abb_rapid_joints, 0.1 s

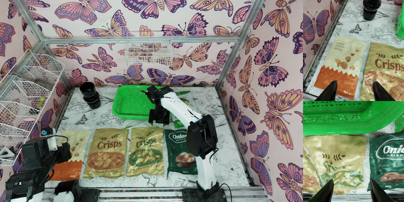R joints 32 117 107 -80 -2 38, 329 -92 143, -4 5 -100, -10 -99 -5, 60. L joints 9 28 48 -65 -5 -4, 162 345 230, 69 19 -70, 26 -97 0, 55. Camera -112 -54 895, 63 0 -78, -1 -100 0
T_ROB_R: MoveAbsJ [32.1,116.8,106.9,-80.1,-2.5,37.9], vmax, fine, tool0;
T_ROB_R: g_MoveTo 59.9;
T_ROB_L: MoveAbsJ [8.8,27.8,47.8,-64.8,-5.1,-3.7], vmax, fine, tool0;
T_ROB_L: g_MoveTo 54.7;

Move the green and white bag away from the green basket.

T_ROB_R: MoveAbsJ [25.2,117.9,115.7,-86.7,-5.0,58.6], vmax, fine, tool0;
T_ROB_R: g_MoveTo 61.1;
T_ROB_L: g_MoveTo 54.5;
